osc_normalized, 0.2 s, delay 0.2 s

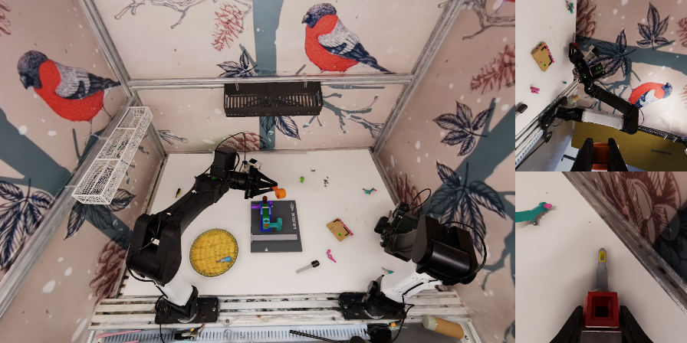R 299 -477 22, 66 -41 -63, -53 -85 0, 30. L 319 13 276, -6 -98 -19, 16 -20 97, 14. Camera -119 63 883, 64 0 -77, -2 -100 -1

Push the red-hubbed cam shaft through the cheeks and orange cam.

[0.004, -0.001, 0.015, 0.001, -0.001, -0.001, 1.00, 0.000, 0.000, 0.000, 0.000, 0.000, 0.000, 1.00]
